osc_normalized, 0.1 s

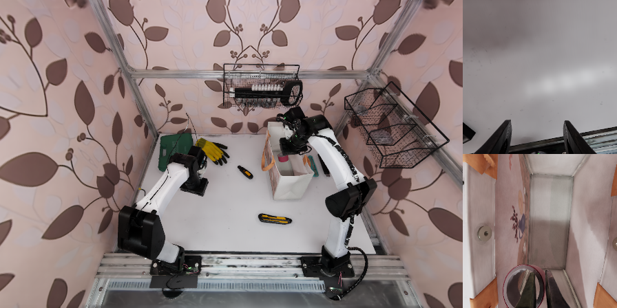R 405 -161 241, 33 6 -94, 13 -99 -1, 8. L 263 232 140, 8 -3 -100, -28 -96 0, 54. Camera -127 76 891, 62 1 -78, 1 -100 -1

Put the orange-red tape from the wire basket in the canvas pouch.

[0.005, -0.003, -0.068, -0.017, 0.041, -0.002, 1.00, 0.000, 0.000, 0.000, 0.000, 0.000, 0.000, -0.15]
